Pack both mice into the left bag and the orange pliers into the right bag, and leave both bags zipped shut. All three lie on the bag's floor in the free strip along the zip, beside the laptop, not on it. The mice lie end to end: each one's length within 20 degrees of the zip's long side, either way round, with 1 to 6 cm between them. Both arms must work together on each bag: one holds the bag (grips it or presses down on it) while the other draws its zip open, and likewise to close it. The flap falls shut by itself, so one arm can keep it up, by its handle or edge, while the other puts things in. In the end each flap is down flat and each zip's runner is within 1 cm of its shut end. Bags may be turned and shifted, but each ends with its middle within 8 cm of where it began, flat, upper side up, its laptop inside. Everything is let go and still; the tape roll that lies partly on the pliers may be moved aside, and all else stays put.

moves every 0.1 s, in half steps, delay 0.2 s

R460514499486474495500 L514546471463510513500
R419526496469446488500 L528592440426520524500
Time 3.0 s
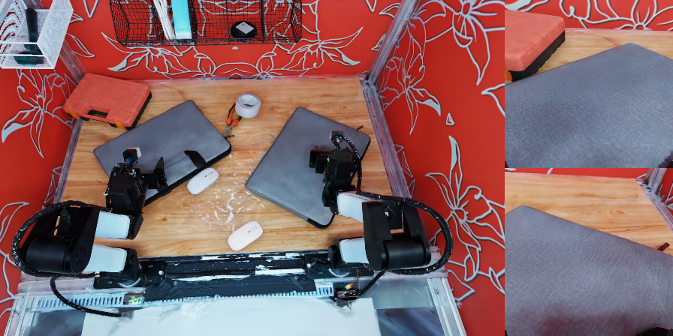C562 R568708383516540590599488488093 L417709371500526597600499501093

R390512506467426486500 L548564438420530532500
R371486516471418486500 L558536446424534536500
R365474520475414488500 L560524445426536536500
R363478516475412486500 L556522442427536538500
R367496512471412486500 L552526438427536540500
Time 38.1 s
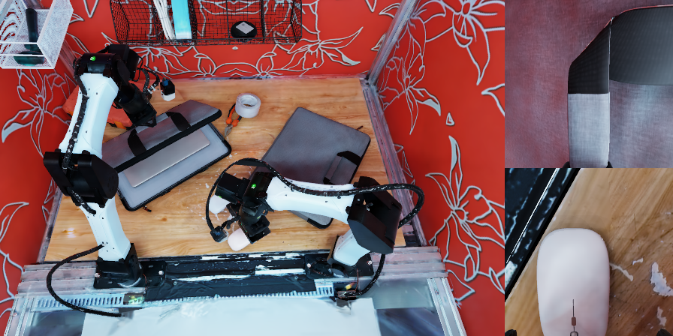C562 R496716316484598492443497582081 L427680385517598513558501418018

R505552490498502496500
R505536492
R509526491 L504498500
R509520491498504496500
R511518491498504494500
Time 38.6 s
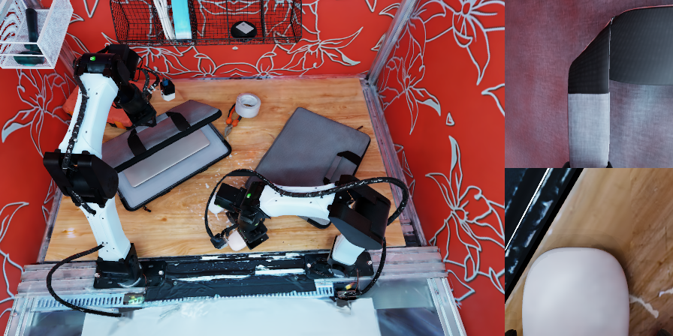C562 R495725315484598491442498582081 L427680385517598513558501418018

R513518489498504494495
R515520489497502492495
R513516491498502494492
R508510497498502496492
R504504500500502498492
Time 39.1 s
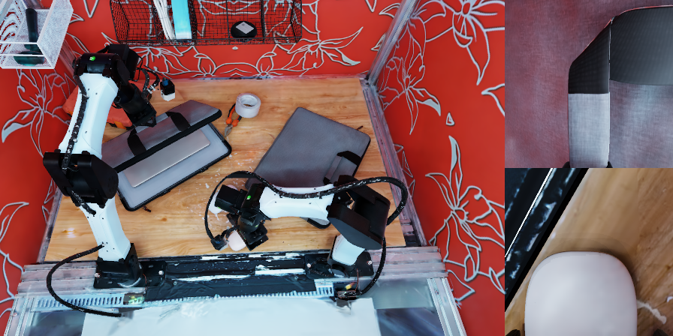C562 R496727314485598491443499582076 L427680385517598513558501418018

R500502500500500500492
R500500500500500500492
R500500500500500500492
R500500500500500500492
R502500500500500500492
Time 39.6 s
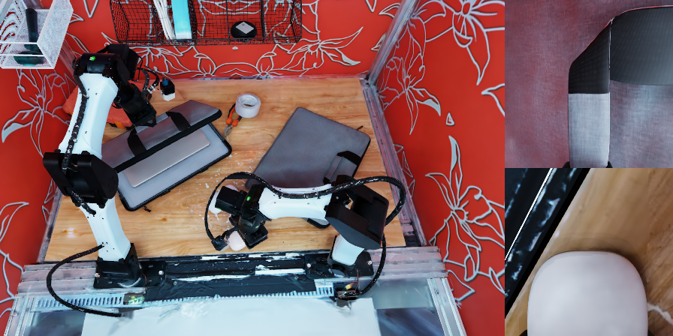C562 R497728314486599490444500583061 L427680385517598513558501418018

R502500500500500500492
R502500500500500500495
R502500500500500500495
R502500500500500500506
hold
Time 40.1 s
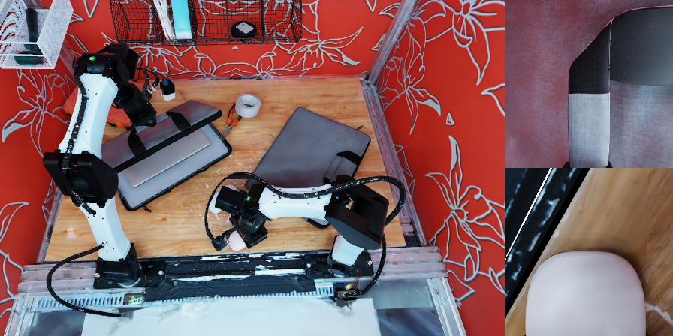C562 R497728314486599490444500583057 L427680385517598513558501418018

hold
hold
R504470506510500503500
R507440512521500506500
R474408528534498520500
R437386543541498533500
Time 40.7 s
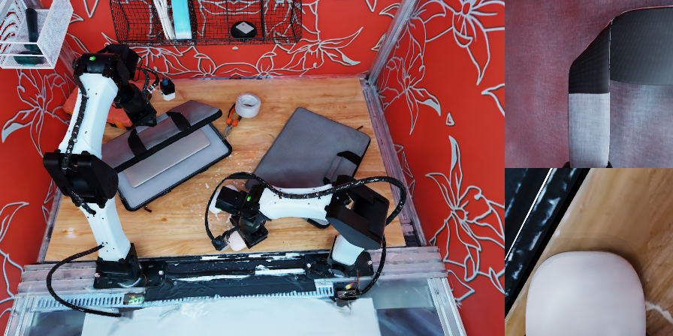C562 R497727314486599491444499583057 L428680385517598513558501419018

R389404568543498535500
R356426587543500535500
R335452600542500531500
R329468605544498529500
R323466605544496531500
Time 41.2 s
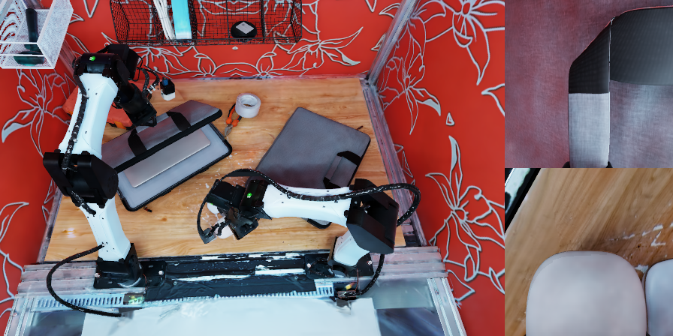C562 R484714321472595510444475579057 L428680385518598513558500419018

R319456606547496535500
R329462601540494531500
R343474596534494526500
R371480596526498520500
R389480598519500517500
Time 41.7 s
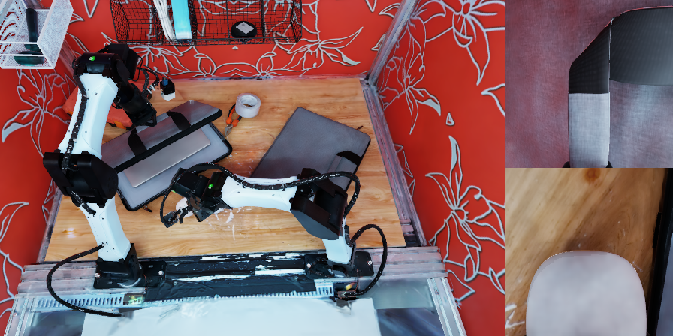C562 R454715337461588526446455571057 L428680385518598513558501419018

R415474595515504515500
R432472587513504515500
R460474555511502509500
R474478530509500507500
R483478517508500505500
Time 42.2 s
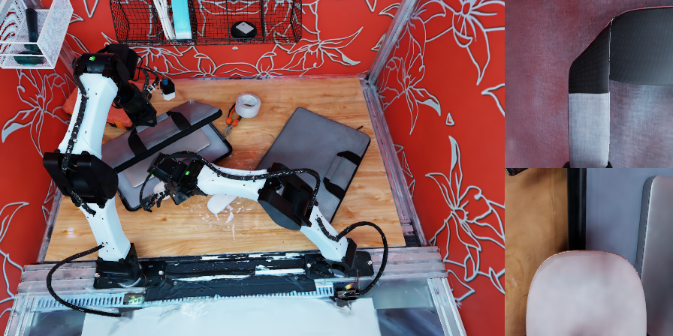C562 R437717352455583532450446568057 L428680385518598513558501419018

R483476517508500505500
R481476515508500505500
R481476517509500507500
R483478515507500508500
R489486511504502506500
